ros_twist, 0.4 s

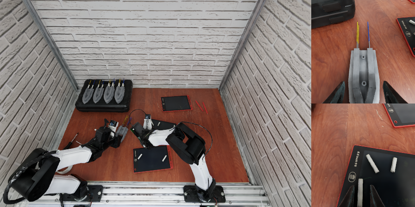R 365 -17 32, 76 -5 -65, -5 -100 2, 22. L 303 173 58, 72 -24 -66, -32 -95 0, 57. Camera -134 -58 910, 63 0 -78, 0 -100 1

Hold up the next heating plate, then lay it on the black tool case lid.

right_twist: {linear: {x: -0.003, y: 0.004, z: -0.013}, angular: {x: 0.00, y: 0.00, z: -0.02}}
right_gripper: {position: 0.022}
left_twist: {linear: {x: 0.021, y: -0.012, z: -0.023}, angular: {x: 0.00, y: 0.01, z: 0.00}}
left_gripper: {position: 0.058}
